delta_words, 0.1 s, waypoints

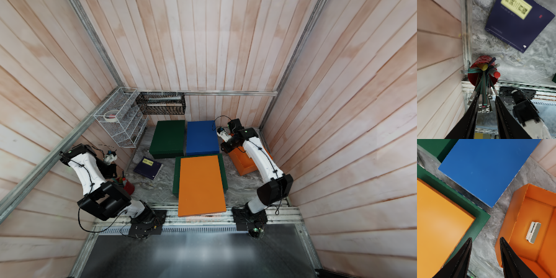R 107 630 456, -29 89 35, 77 0 64, 48. L -536 662 279, -6 100 4, 99 5 10, 26. Camera 874, 0 77 64, 100 0 0

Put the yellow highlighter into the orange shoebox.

R down 1 cw 1 open 1 L left 4 down 16 away 12 tipnear 4 cw 16 tipleft 3 close 1
